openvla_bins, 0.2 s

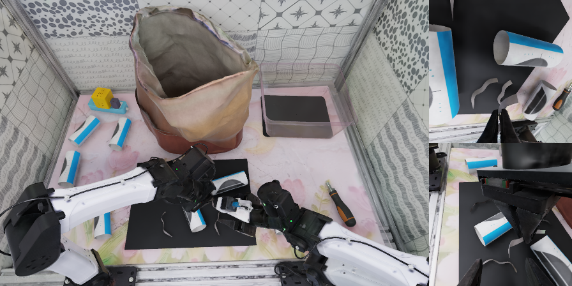R 29 192 738, -81 6 59, 21 -90 39, 44. L -14 163 782, 44 38 81, 74 -67 -9, 2. Camera 850, -3 -54 -84

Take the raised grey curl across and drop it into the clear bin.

127 132 132 126 130 124 129 128 128 128 128 127 128 0
